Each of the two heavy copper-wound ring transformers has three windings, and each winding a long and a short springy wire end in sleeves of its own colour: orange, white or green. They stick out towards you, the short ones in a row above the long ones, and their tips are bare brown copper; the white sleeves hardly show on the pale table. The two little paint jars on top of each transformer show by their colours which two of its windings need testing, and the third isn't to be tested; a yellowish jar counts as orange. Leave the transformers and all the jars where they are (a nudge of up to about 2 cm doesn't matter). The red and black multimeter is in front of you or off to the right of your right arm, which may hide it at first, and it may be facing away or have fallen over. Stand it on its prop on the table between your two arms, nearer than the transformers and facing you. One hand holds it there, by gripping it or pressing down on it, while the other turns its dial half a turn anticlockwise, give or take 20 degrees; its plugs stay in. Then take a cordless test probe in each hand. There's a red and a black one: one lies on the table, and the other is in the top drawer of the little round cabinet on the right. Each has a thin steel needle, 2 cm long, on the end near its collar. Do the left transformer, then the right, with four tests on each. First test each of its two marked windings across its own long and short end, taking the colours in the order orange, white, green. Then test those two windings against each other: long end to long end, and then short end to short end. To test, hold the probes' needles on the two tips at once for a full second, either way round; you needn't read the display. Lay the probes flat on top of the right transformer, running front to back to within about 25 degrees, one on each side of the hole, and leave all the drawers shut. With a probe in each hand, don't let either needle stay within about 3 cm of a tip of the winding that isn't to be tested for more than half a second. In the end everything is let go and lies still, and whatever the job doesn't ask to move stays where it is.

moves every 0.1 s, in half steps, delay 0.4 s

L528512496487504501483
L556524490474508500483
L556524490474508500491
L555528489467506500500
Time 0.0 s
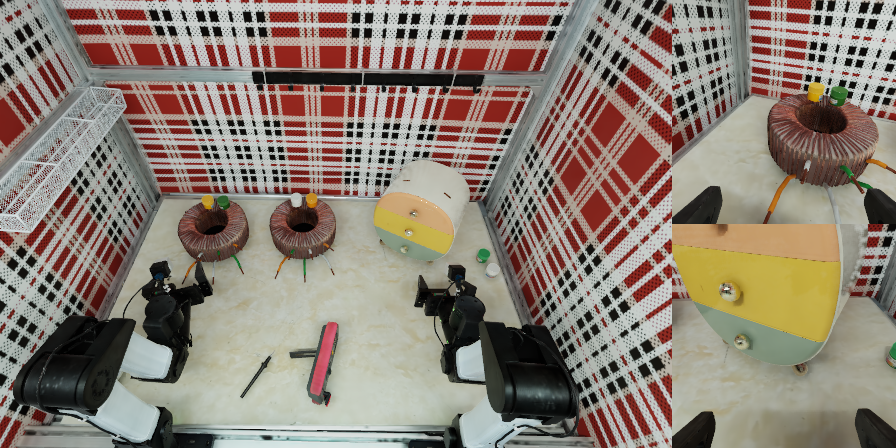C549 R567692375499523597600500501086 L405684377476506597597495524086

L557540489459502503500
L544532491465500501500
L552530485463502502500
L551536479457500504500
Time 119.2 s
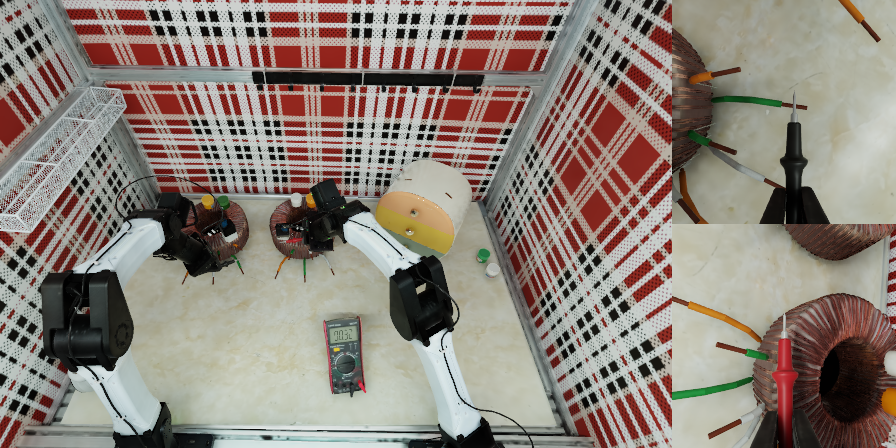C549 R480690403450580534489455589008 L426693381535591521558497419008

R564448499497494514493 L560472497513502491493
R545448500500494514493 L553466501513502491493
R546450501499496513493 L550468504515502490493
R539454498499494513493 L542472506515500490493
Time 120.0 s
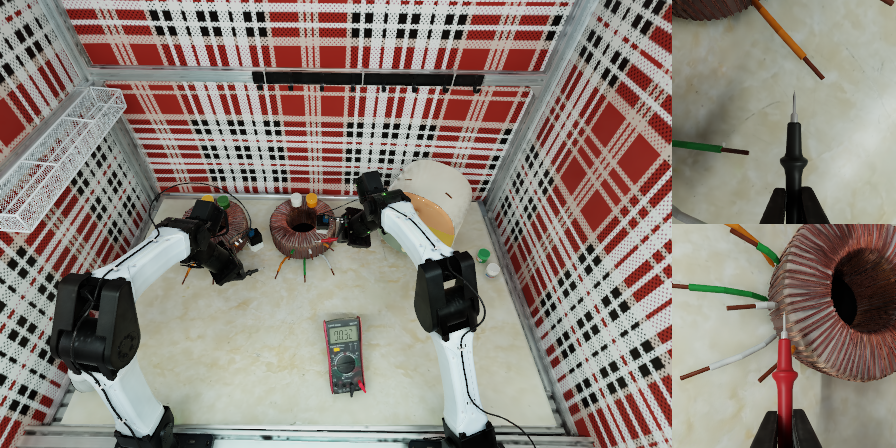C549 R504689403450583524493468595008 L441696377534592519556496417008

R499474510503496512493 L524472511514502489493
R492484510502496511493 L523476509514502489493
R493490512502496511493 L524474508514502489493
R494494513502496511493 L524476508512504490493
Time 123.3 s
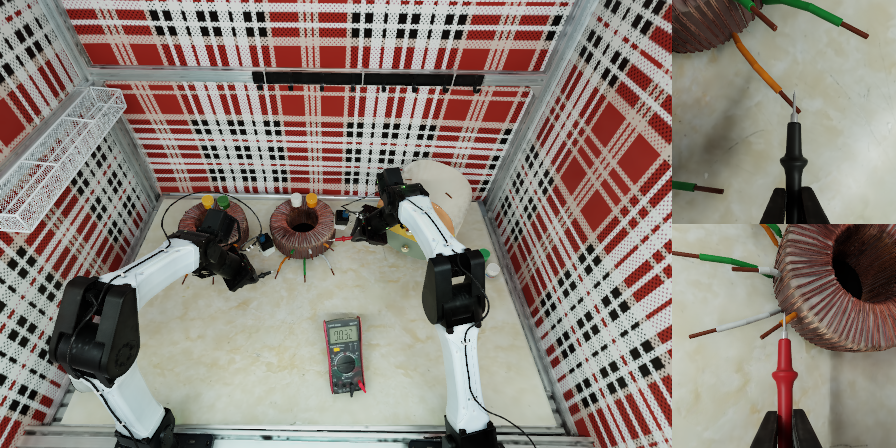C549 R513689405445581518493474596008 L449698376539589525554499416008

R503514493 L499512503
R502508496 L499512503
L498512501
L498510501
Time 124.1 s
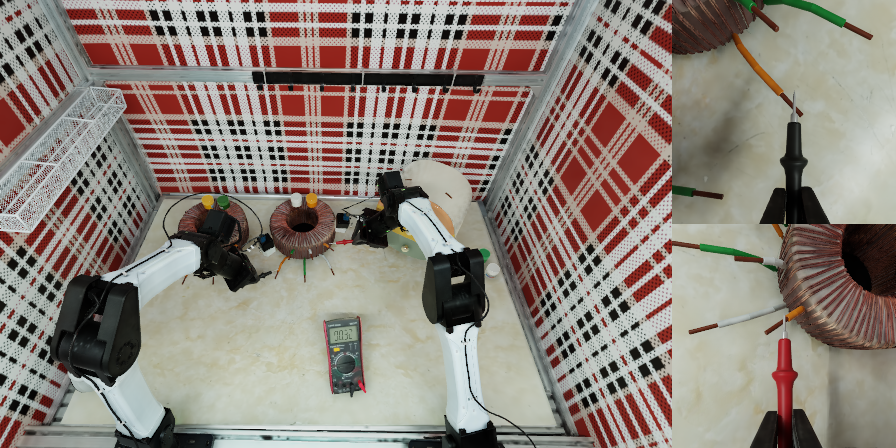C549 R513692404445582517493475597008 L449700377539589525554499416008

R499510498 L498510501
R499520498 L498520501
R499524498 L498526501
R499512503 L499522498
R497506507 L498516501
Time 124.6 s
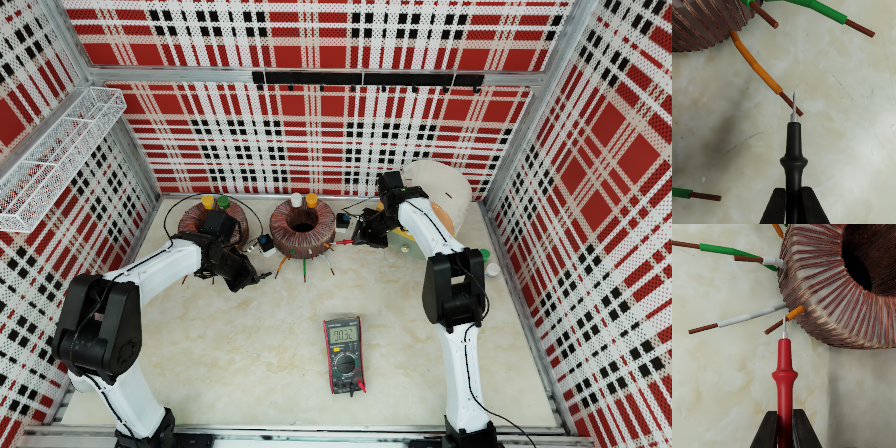C549 R513692404445582517493475597008 L449700377539589524554499416008

R497504507 L499514503
R498510504 L498518501
R499514503 L498522501
R499514503 L497520499
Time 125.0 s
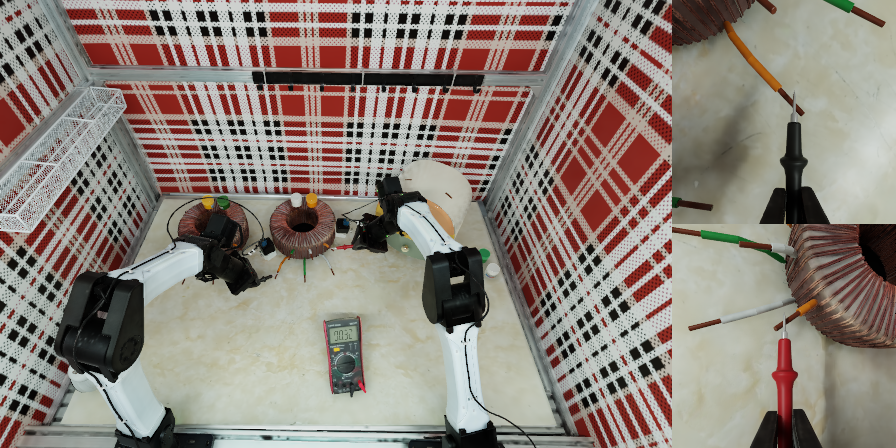C549 R514696403445582516493477597008 L449703377539589524554499416008

R501510502 L498512501
R503506501 L497508499
R504506500 L499506498
R504506500 L498508497
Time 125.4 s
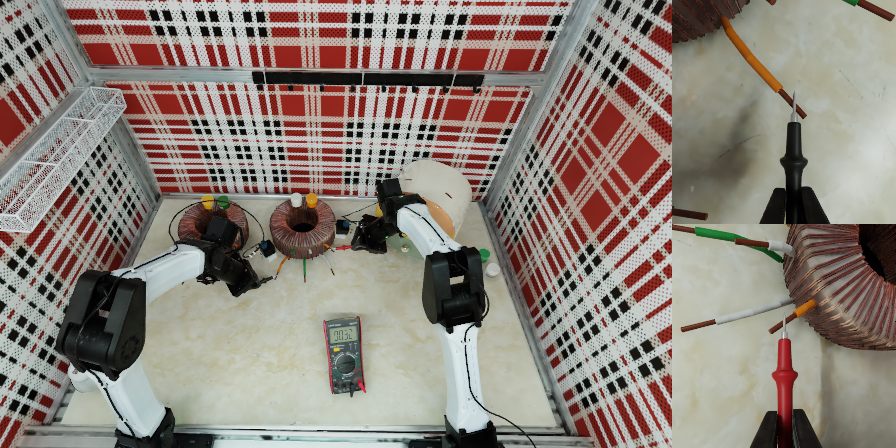C549 R513698404444581516493476597008 L449706377539589524554499416008

R506506498 L497508495
R506506498 L497508495
R506506498 L497506495
R506506498 L497504495
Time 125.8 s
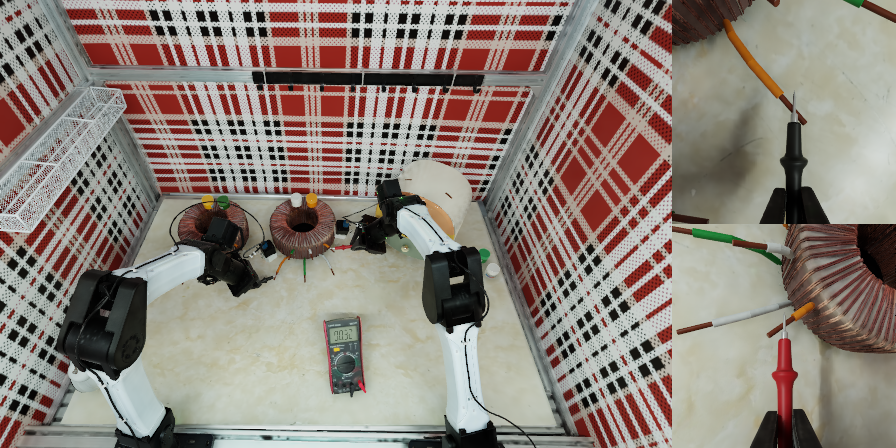C549 R513698404443581517493475596008 L450706377539588525554500416008

R504504500 L498504497
R504504500 L498504497
R503504498 L498502497
R503504498 L498502497
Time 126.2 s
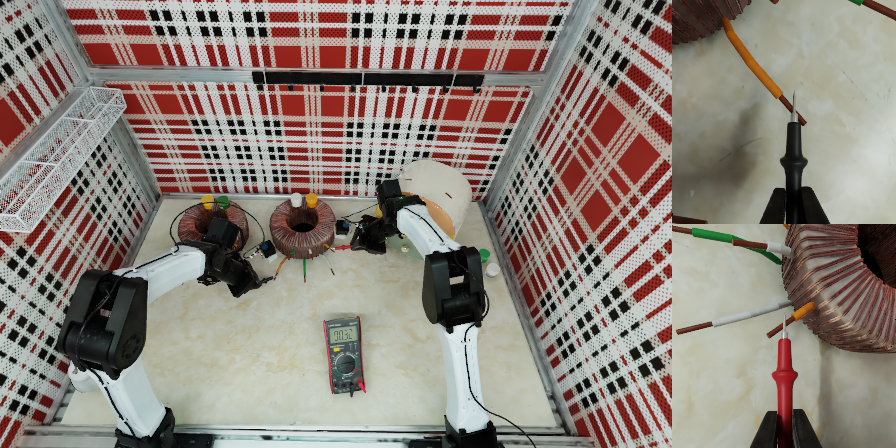C549 R513698404443581517493475597008 L450707377539588525554500416008

L498502497
hold
hold
hold
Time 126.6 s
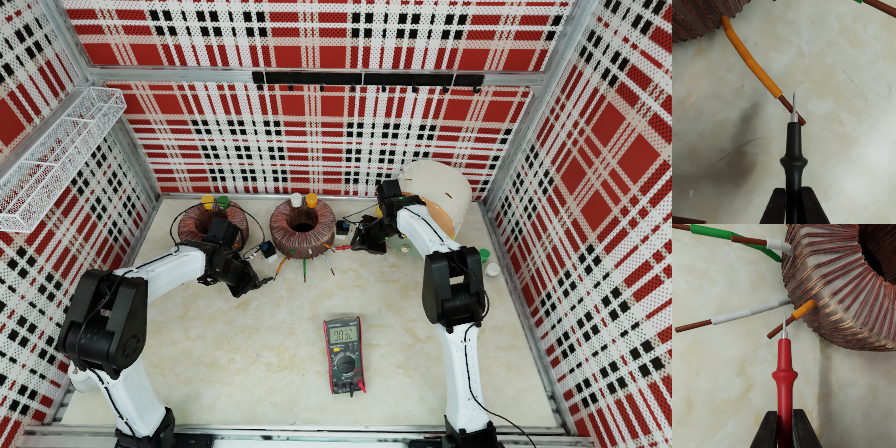C549 R513698404444581517493475597008 L449707377539589525554500416008

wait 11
R500474500 L500468500
R500450500 L500436500
R500434493 L500402504
R497426485 L502376511506500498493
R496434464 L524376523511500498493
R494426449509498506493 L541392526511502498493
R493430445512498507493 L565428532508500497493
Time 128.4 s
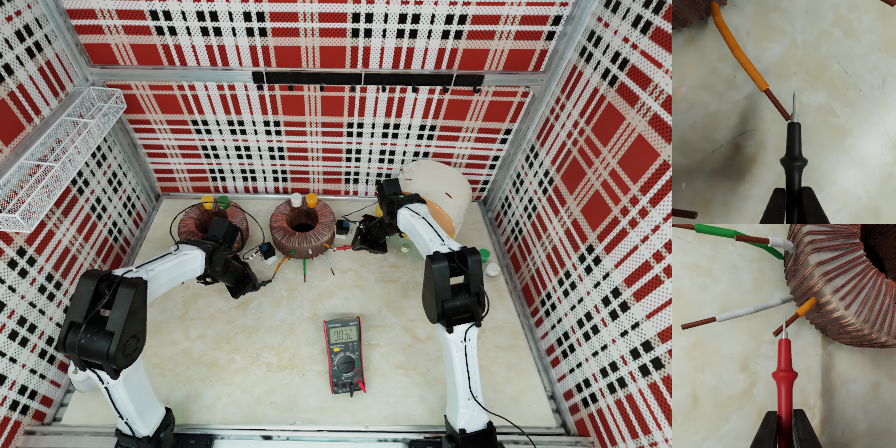C549 R514697404446583516493477597008 L449706375538590521555496416008

R489434457518498510493 L578458536
R483446478519498511493 L573484539
R479462490519498511493 L566492541
R476468503519498511493 L560484542505496497493
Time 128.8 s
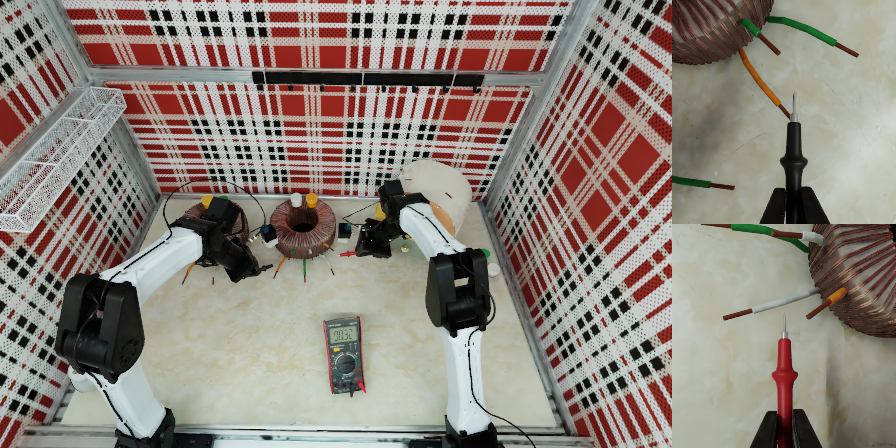C549 R516696396449585511493483598008 L452691378538590523554499416008

R474468507519498511493 L556474543508496495493
R474462512519498511493 L551472539508496495493
R475454513518498513493 L538476533508496495493
R475456516518500513493 L527486528507496496493
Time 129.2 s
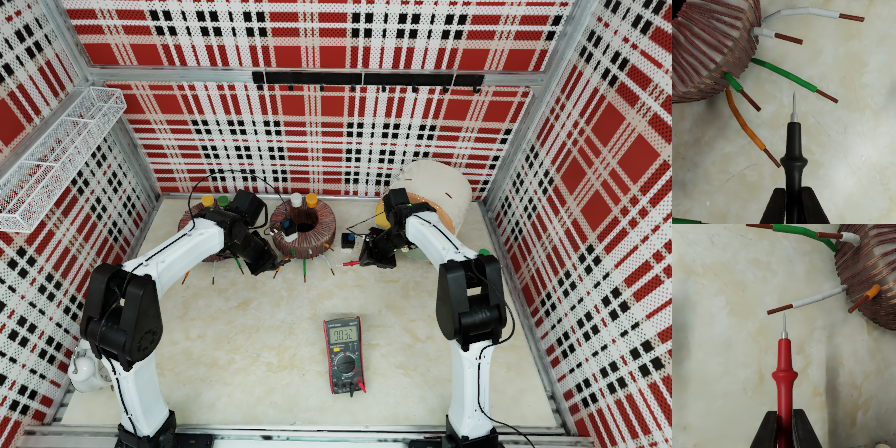C549 R518695388450586511493483598008 L463691382537591520553498415008

R475460516518500513493 L520492523507498496493
R476464515516500511493 L518496521508498495493
R475462516516498511493 L520494523510498494493
R476460518516498511493 L522496524510500494493
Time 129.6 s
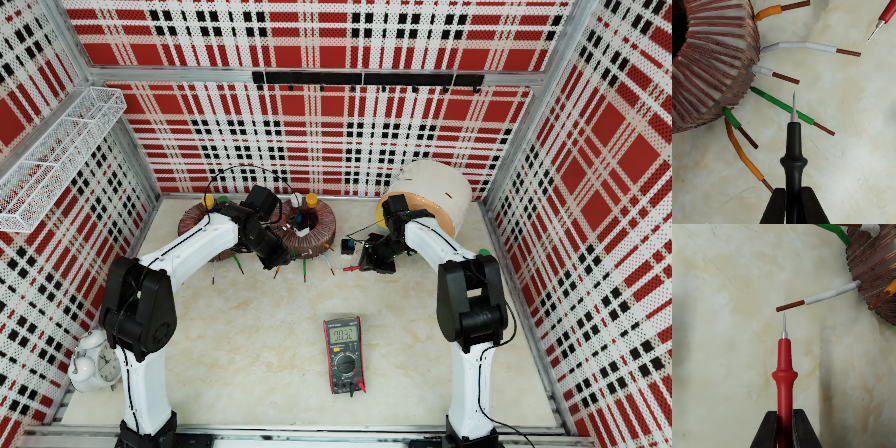C549 R518699387450586511492482598008 L470691385537591521553498415008

R475464516515498512493 L522502524510500494493
R475466513515498512493 L520506520508500495493
R475462513515498512493 L517500520508500495493
R475458516515498512493 L515494519508500495493
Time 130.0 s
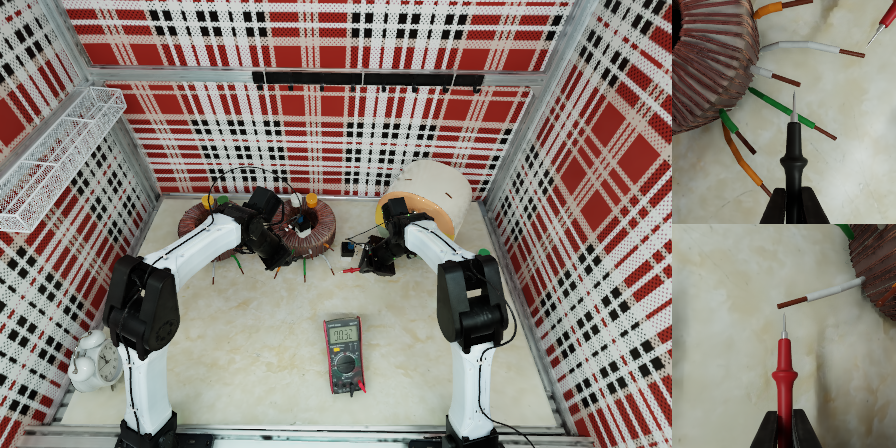C549 R518701387450586512493482598008 L470692386536591521554498416008

R474452519515498512493 L515490519508500495493
R475452516515498512493 L515490519508500495493
R475452516515498512493 L515490519508500495493
R476454515512498511493 L512490516508500495493
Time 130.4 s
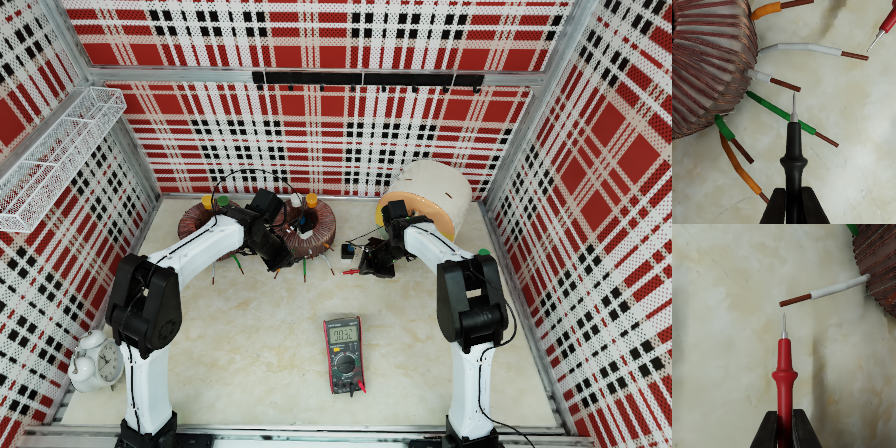C549 R518702387450586512493481598008 L471694386536591521554498416008

R481460512509498511493 L510488512507500496493
R488474508504500507493 L505490508
R494486506 L503492505
R497494502 L501494502
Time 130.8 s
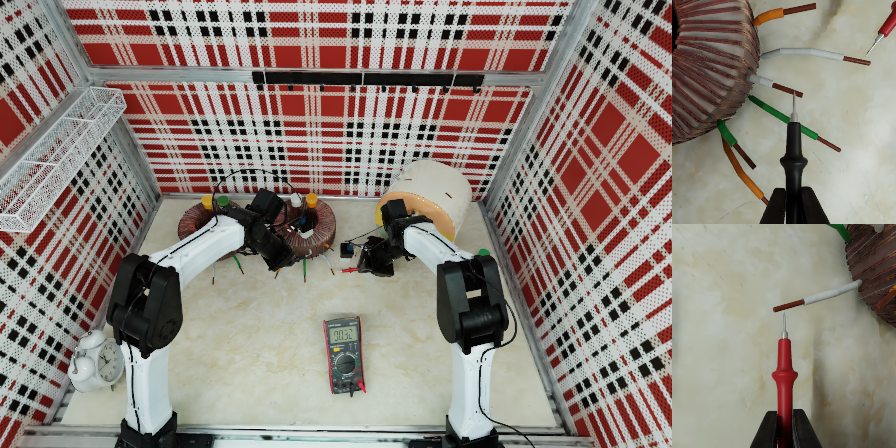C549 R517700388449584515492478597008 L472694387537590522554498416008

R498496501 L501494502
L501494502
L501494502
L501494502
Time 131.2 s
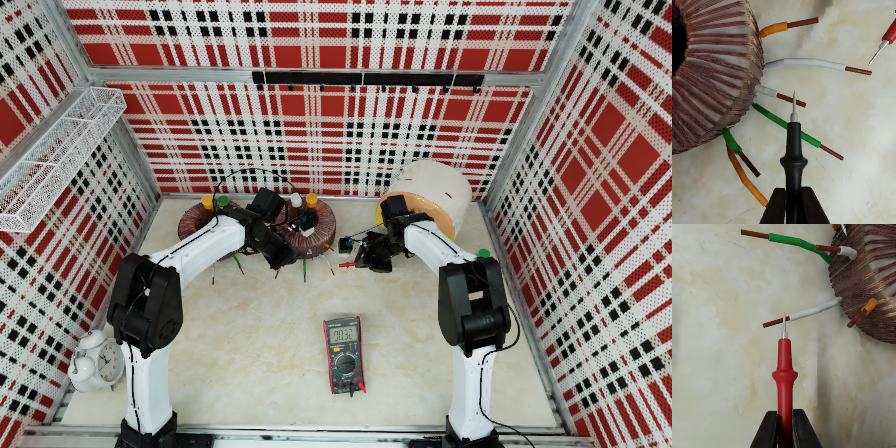C549 R515697389446582517493475597008 L473694388538589524554500416008

L500496500
L500498500
hold
hold
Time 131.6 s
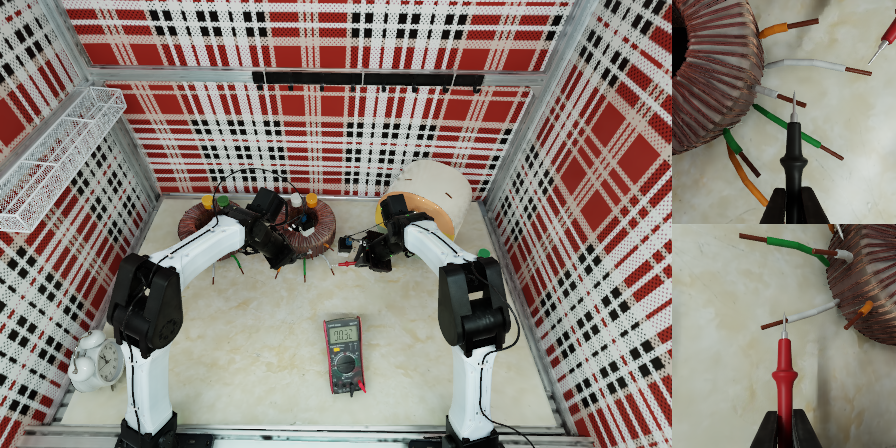C549 R515696389445582517493475597008 L473694388538589524554500416008

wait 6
R499504498 L502504499
R495508496 L503508498
R495520496 L502520499
R496528498 L502530499
R501536497 L502536499
R503538498 L500542496
R503538498 L500542496
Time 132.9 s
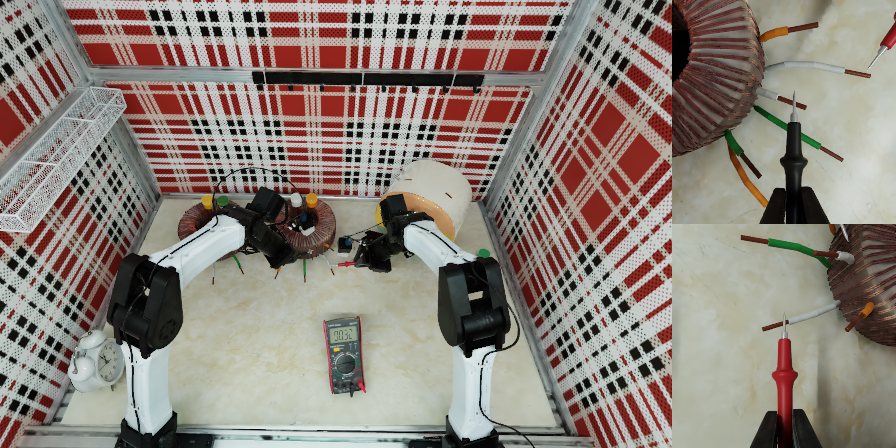C549 R514696389445582517493475597008 L473693389539589525554500416008

R503540498 L500540496
R503542498 L500542496
R503544498 L498542494
R503542498 L498538494
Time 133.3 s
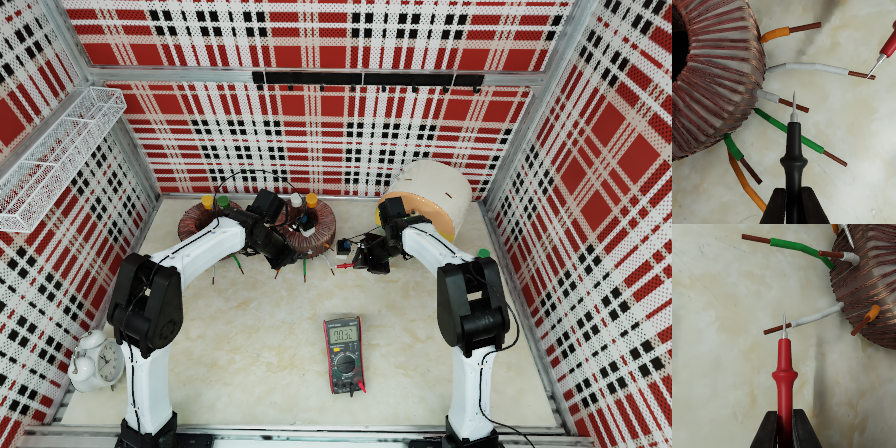C549 R514698389445582518493474596008 L473695389539588526554501416008

R503540498 L498532494
R504538495 L498526494
R504538495494500499493 L498524494
R506538494493500497493 L497524492
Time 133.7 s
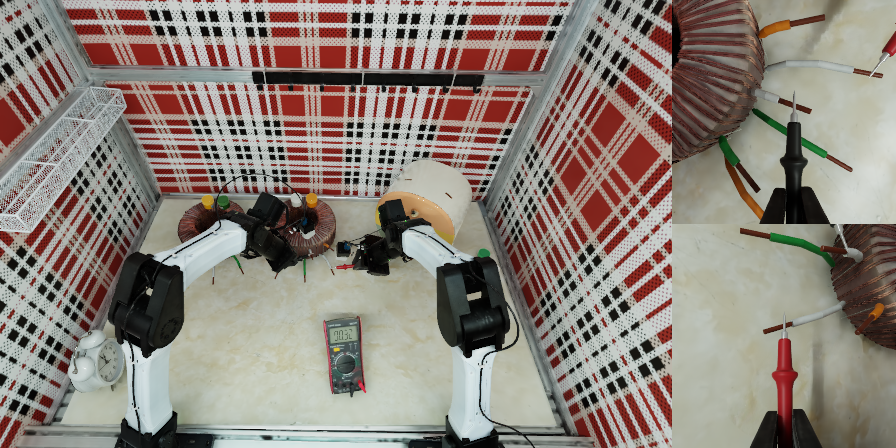C549 R514700389445581519493473596008 L473698389539588526554501416008

R505538492493500497493 L497524492
R506536494493500497493 L497522492
R504530495 L500516496
R503518498 L500512496
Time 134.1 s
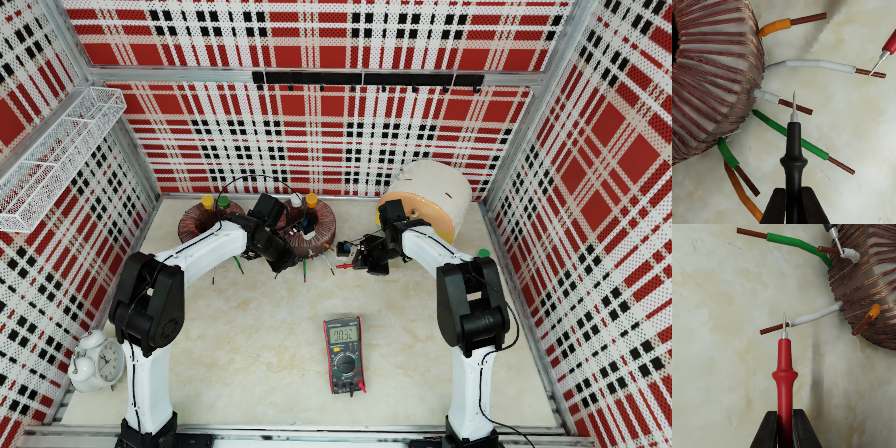C549 R514700389444581520493472596008 L473698389539588526554501416008

R503506501 L497510495
L497508495
L497508495
L497508495
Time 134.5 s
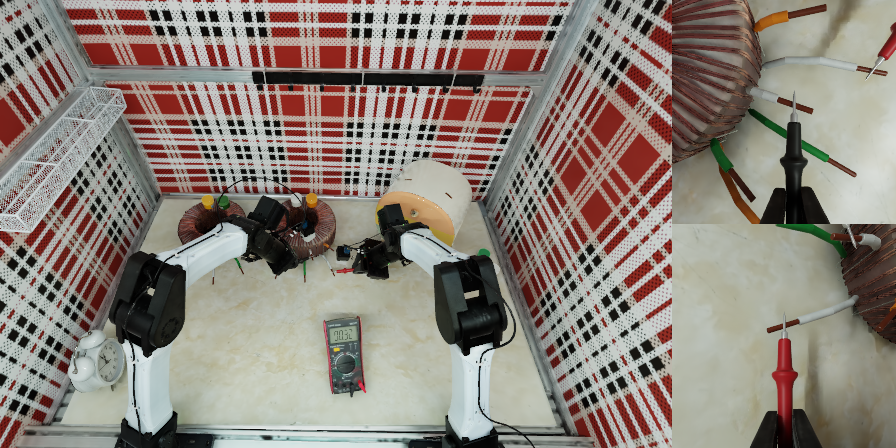C549 R514704388445582517493475596008 L474700389540588526554500416008

L497506495
L497506495
L497506495
L497504495
L495504496
L495504496
L497504495
L498504497
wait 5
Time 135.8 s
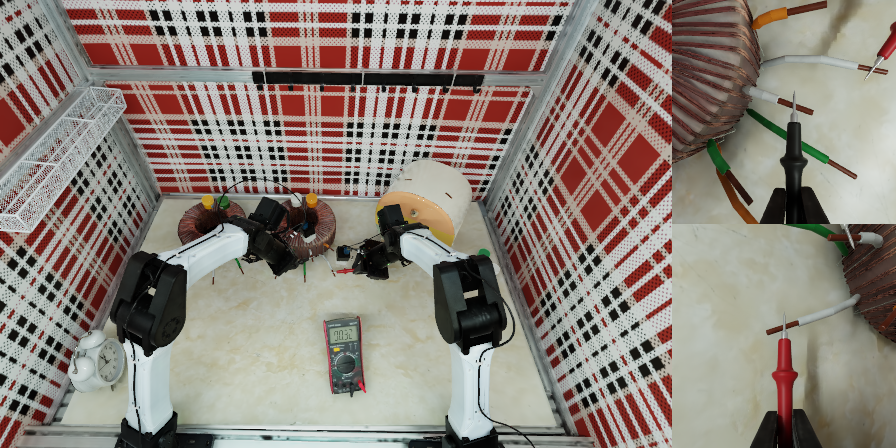C549 R514704389445582517493475597008 L474701389539588525554500416008

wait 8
L499466498
L499432498
L487412494
L477398493
L454414484507500496493
L439418480513502494493
L431420485520502490493
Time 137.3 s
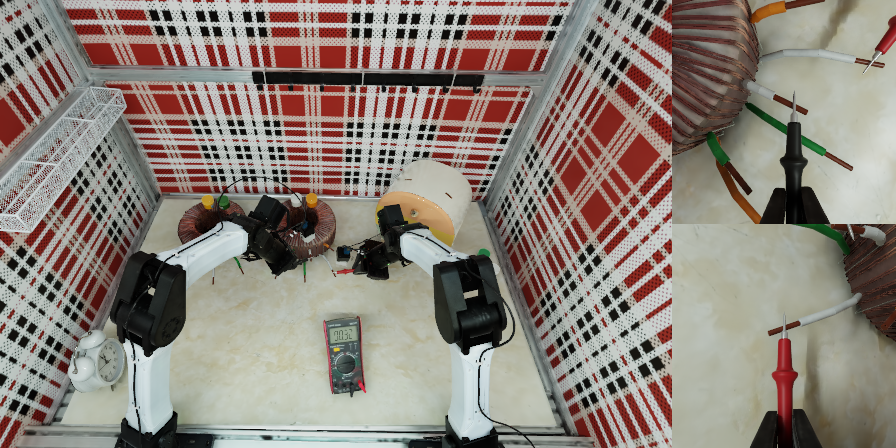C549 R514704388445582517493475597008 L473699388537590523554499416008

L428428484520502487493
L434436486520504487493
L444440486520506487493
L463456498522508486493
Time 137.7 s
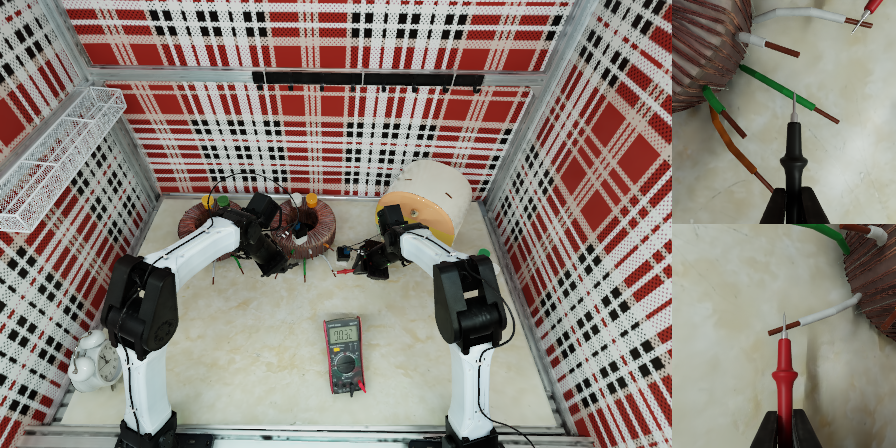C549 R514704388445582517493475597008 L465696382533593517555495417008

L483470506522508486493
L497478514522508486493
L508476523524506485493
L513468535528504484493
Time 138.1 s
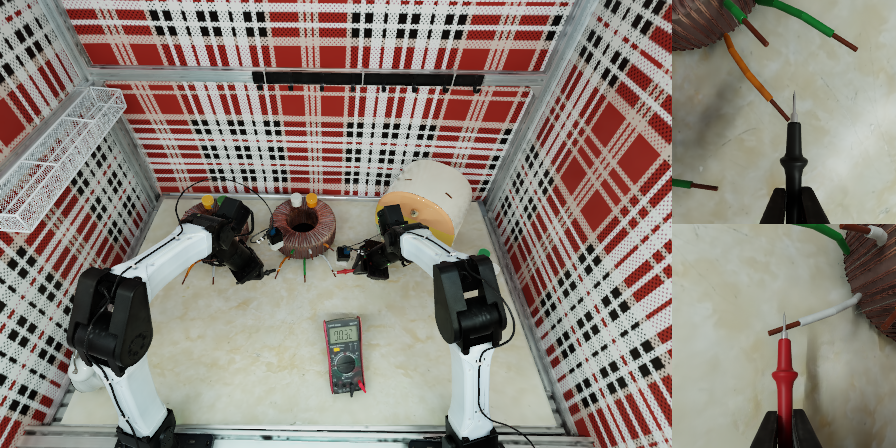C549 R514704388445582517493475597008 L452695376532593516557495418008

L515464538528504484493
L515462538528504484493
L515462538526504485493
L514464536526504485493
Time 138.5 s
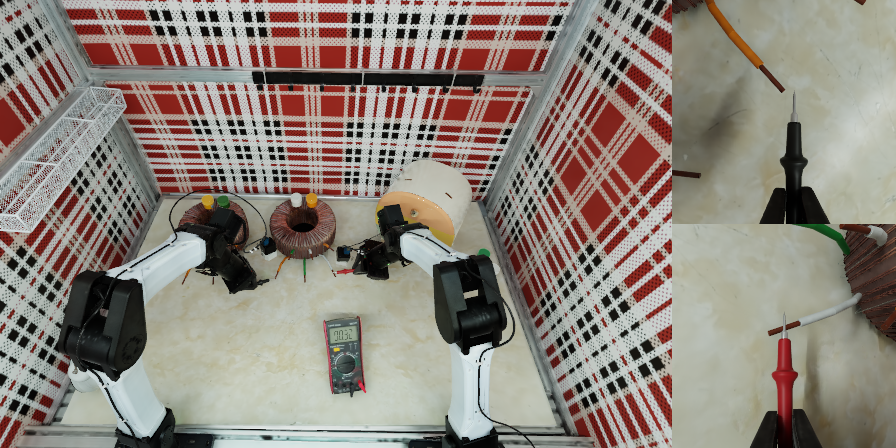C549 R514704388445582517493475597008 L448700372532594513555493417008

L512464537524502485493
L514464536524502485493
L514458536524502485493
L514456536522502486493
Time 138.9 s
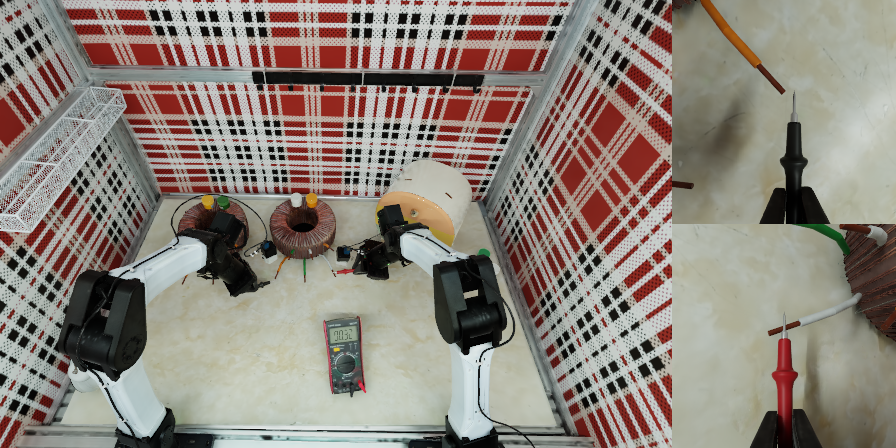C549 R514704388445582517493475597008 L449703372533593515555494417008

L513454535522502486493
L513454535522502486493
L513454535520502487493
L512456530519502488493
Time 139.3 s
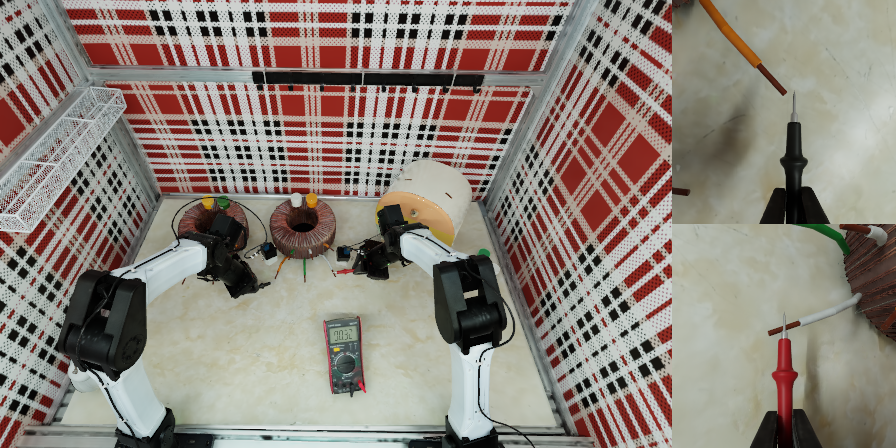C549 R514704388445582517493475597008 L449704372533593516555495417008

L510460522516502492493
L506468517513502494493
L504478514508502497493
L501490509
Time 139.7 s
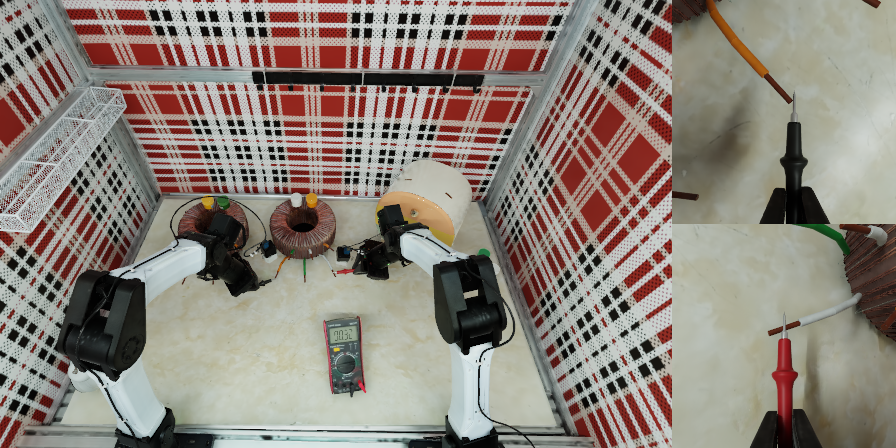C549 R514704388445582517493475597008 L449703374536592519555496416008

L500498504
L499504498
L498506497
L498506497
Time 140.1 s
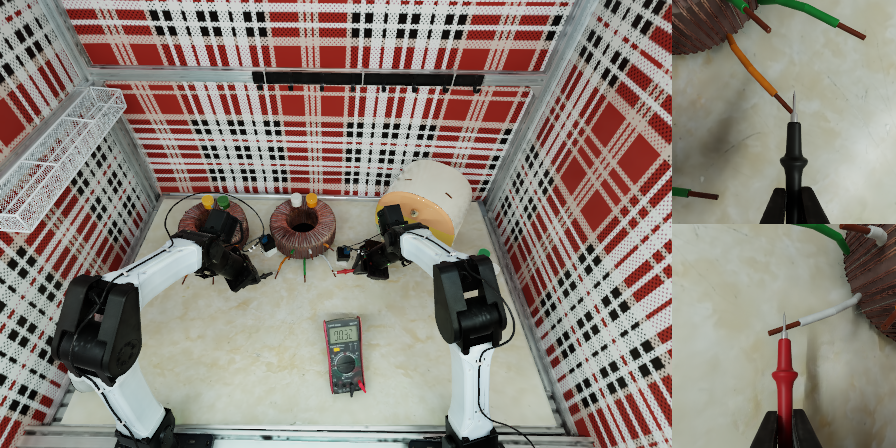C549 R514704388445582517493475597008 L450699376539589524554499416008

L498506497
L498508497
L498506497
L498506497
L498506497
L499506498
L499506498
L498504501
L496510500
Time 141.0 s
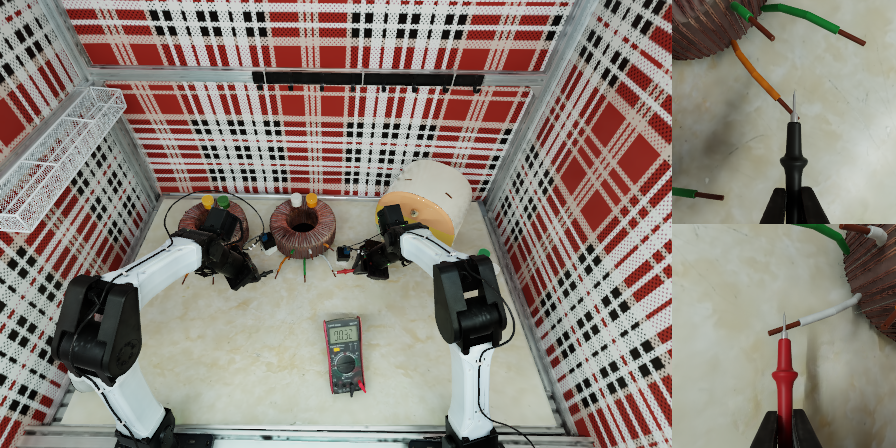C549 R514704388445582517493475597008 L450698377539589524553500415008

L492514503
L491518504
L494514502
L497512499
L500508500
L500508500
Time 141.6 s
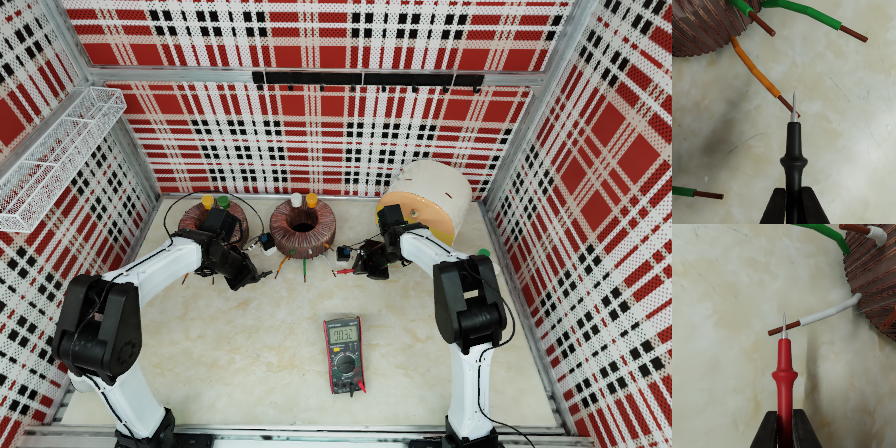C549 R514704388445582517493475597008 L450699377539589524554499416008

L500508500
L500508500
L502508499
L501510497
L500508496
L501506497
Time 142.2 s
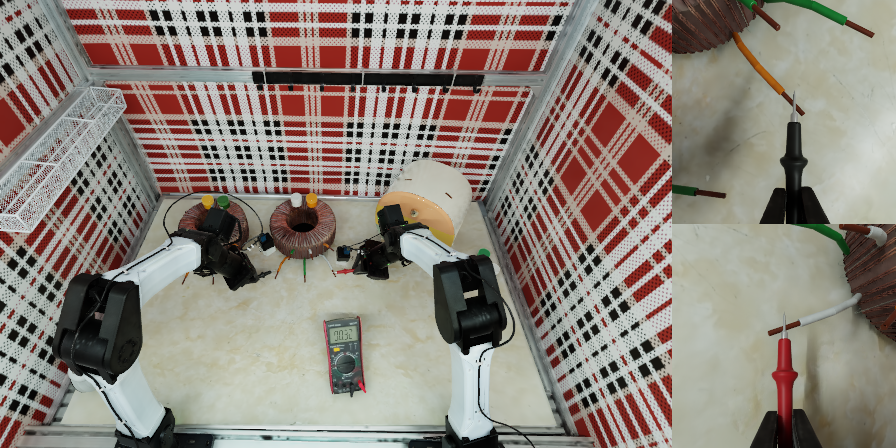C549 R514704388445582517493475597008 L449699377539589524554499416008

hold
hold
hold
hold
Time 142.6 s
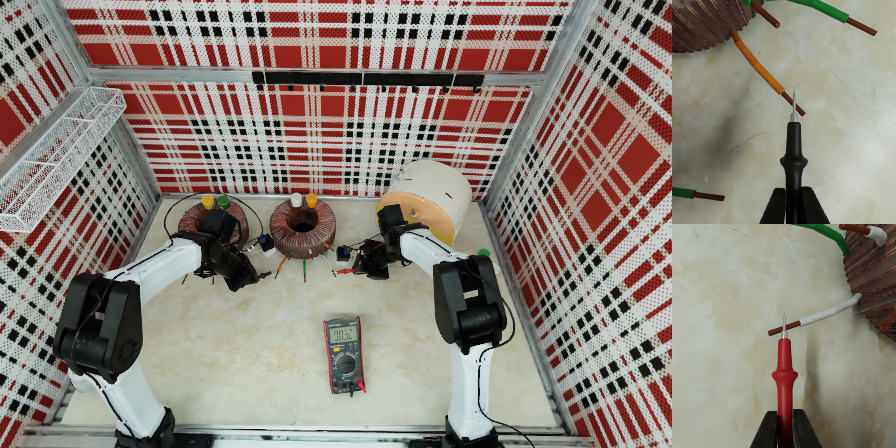C549 R514704388445582517493475597008 L449700377539589524554499416008

L501512497
L499520498
L500524500
L501516502
L500512504
L500510504
L500514504
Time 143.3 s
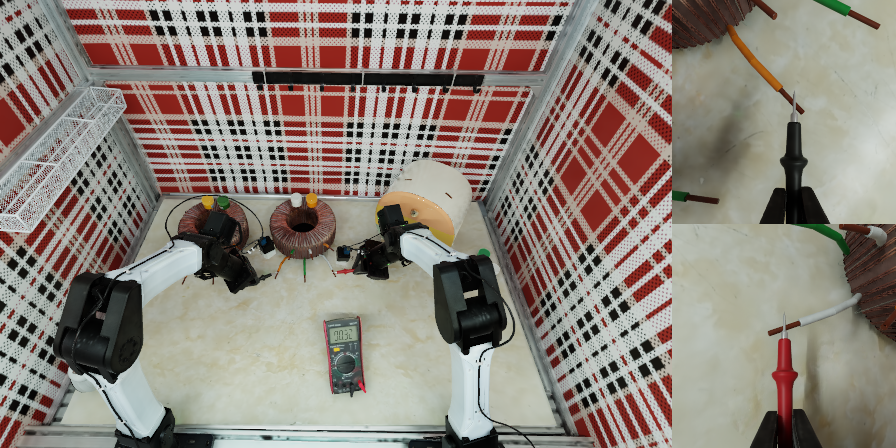C549 R514704388445582517493475597008 L449702377539589523554499416008

L500516504
L501516502
L501510502
L500506500
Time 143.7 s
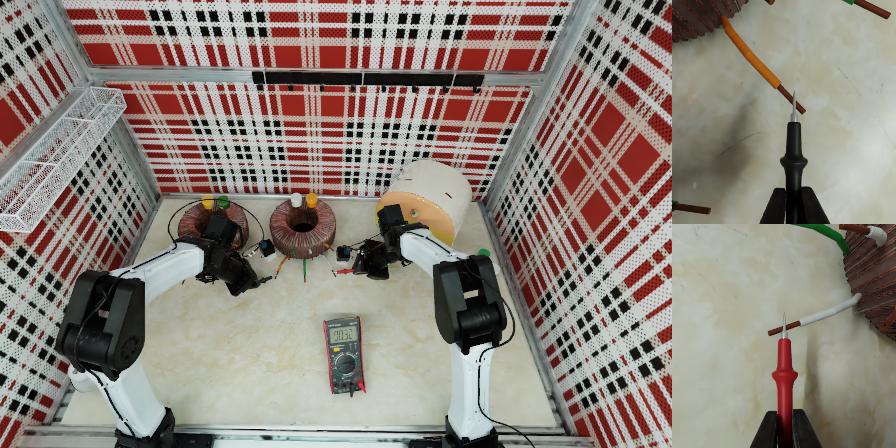C549 R514704388445582517493475597008 L449705376539589523554499416008

hold
hold
L499504498
L499504498
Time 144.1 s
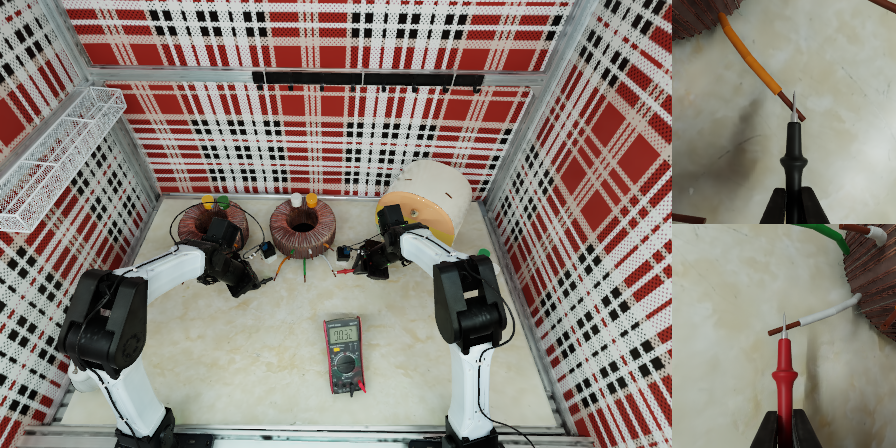C549 R514704388445582517493475597008 L449707377539589524553500416008

hold
hold
hold
hold
hold
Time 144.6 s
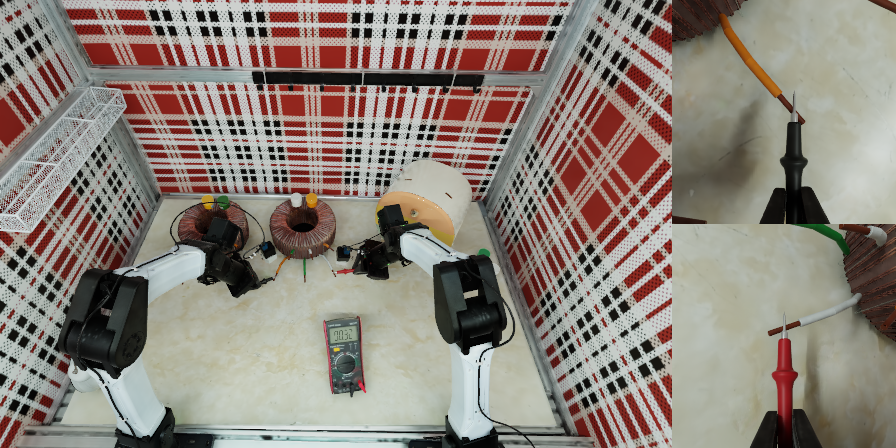C549 R514704388445582517493475597008 L449707377539589524553500416008

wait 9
R500478500 L499468498
R500458500 L499438498
R500438500 L501406502
R501428497 L502384503
R501422494 L518386510507500500493
R503420493 L533396514507500500493
R501432509 L557428523
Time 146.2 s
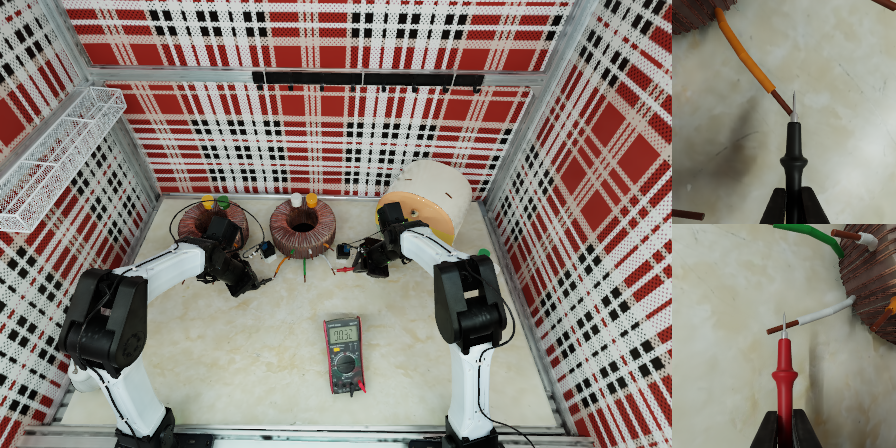C549 R514702389445582517493475597008 L449705376538590521554497416008

R501446523 L575456528502498503493
R501466528 L571484528499496506493
R501496523 L563496531497494507493
R504514517492500498493 L551490531499492506493
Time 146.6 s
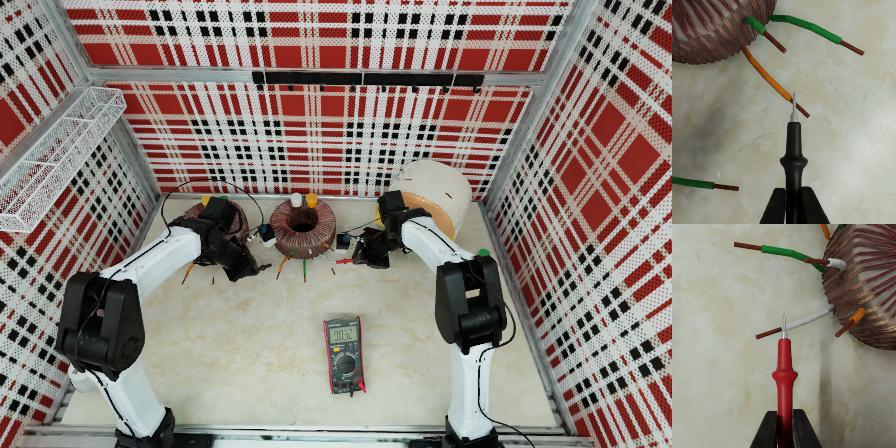C549 R513694391446582517493475597008 L451691379539589523553499415008

R505510516493500500493 L548480534502492503493
R503500515 L543478530504494502493
R502494511 L535482521504494502493
R502496511 L524492515504494502493
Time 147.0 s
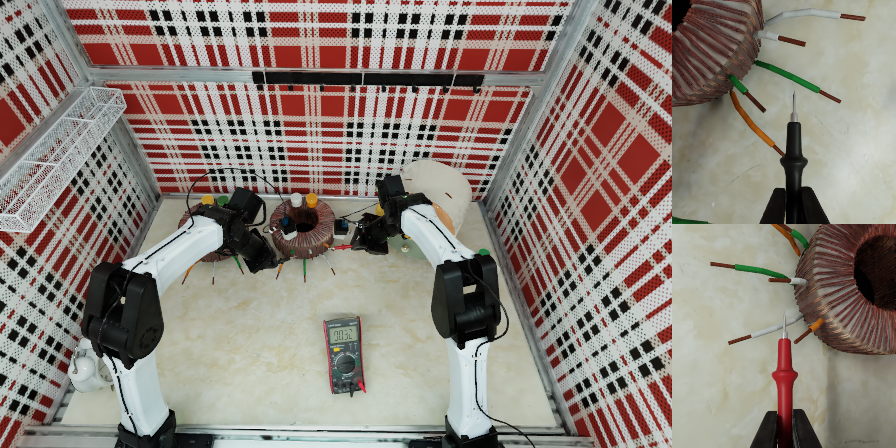C549 R512688397445581519493473596008 L463690383537591520551498414008

R502500511 L519496514504494502493
R500504512 L517498515506496501493
R502504511 L520498516506496501493
R501502509 L520494516507498500493
